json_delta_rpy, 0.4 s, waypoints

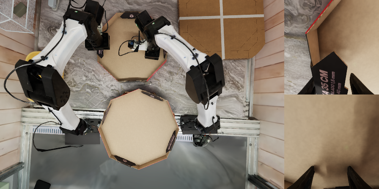R 371 -68 15, -1 -1 -100, 99 -14 0, 60. L 393 182 39, -1 0 -100, 2 -100 0, 55. Camera 139 -13 739, 2 0 -100, -3 -100 0

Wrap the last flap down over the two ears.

{"right": {"position": {"x": -0.5, "y": 3.1, "z": -13.0}, "rotation": {"roll": -0.5, "pitch": 0.3, "yaw": 0.1}, "grip": 0.65}, "left": {"position": {"x": 0.6, "y": 17.2, "z": 53.9}, "rotation": {"roll": -0.1, "pitch": -0.2, "yaw": 0.3}, "grip": 0.55}}
